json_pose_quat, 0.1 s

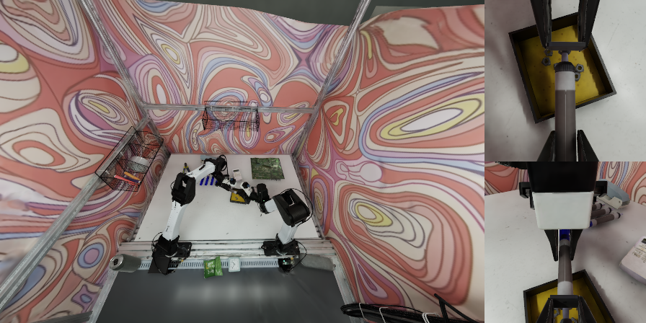R 317 -68 85, 46 83 -32, 87 -49 -2, 24. L 359 8 60, -28 -50 -82, -88 48 1, 18. Camera -135 -55 921, 66 -3 -75, -2 -100 3
{"right": {"position": [0.317, -0.068, 0.085], "rotation": [0.300, -0.706, -0.404, -0.498], "gripper": 0.024}, "left": {"position": [0.359, 0.008, 0.060], "rotation": [0.260, 0.490, -0.819, 0.147], "gripper": 0.018}}

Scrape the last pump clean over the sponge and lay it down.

{"right": {"position": [0.317, -0.070, 0.074], "rotation": [0.304, -0.705, -0.404, -0.498], "gripper": 0.000}, "left": {"gripper": 0.000}}
